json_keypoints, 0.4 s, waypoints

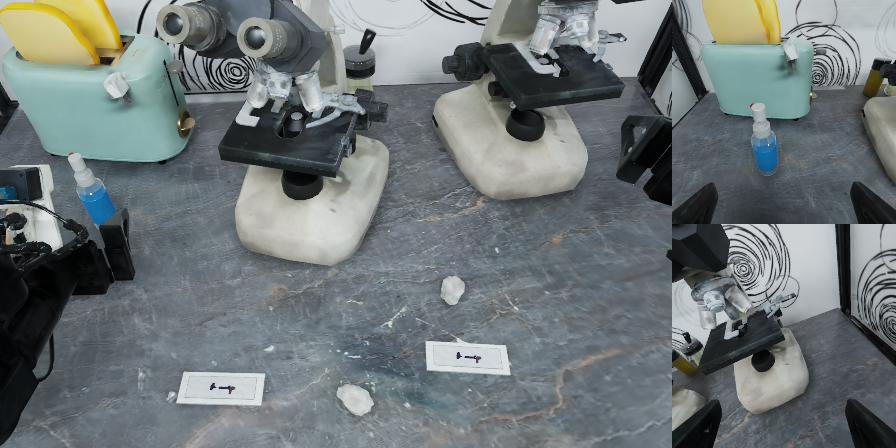R 355 -356 196, 98 -7 -20, -13 -94 -31, 94. L 351 288 112, 98 0 -18, 0 -100 -2, 94. Camera -59 3 553, 66 -1 -75, -4 -100 -2
{"right": {"points": [237.7, -348.0, 220.2, 362.3, -302.4, 213.8, 347.6, -409.8, 178.5]}, "left": {"points": [233.0, 288.2, 133.2, 350.9, 231.4, 110.9, 351.2, 345.1, 113.0]}}

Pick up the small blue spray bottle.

{"left": {"points": [256.0, 308.2, 111.1, 372.1, 252.3, 88.2, 375.6, 356.6, 89.2]}}
